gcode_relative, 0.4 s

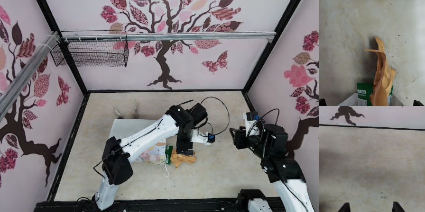R 256 -277 256, 86 18 -48, 17 -98 -7, 46. L 230 -69 190, 8 -24 -97, -97 19 -13, 90. Camera -129 63 884, 64 -1 -76, -2 -100 0

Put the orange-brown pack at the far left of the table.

T1 G91 G1 X0.0 Y0.0 Z0.0 A0.0 B0.0 C0.0 S45.3
T2 G91 G1 X10.3 Y-1.6 Z-3.3 A-2.2 B3.8 C-3.1 S91.0
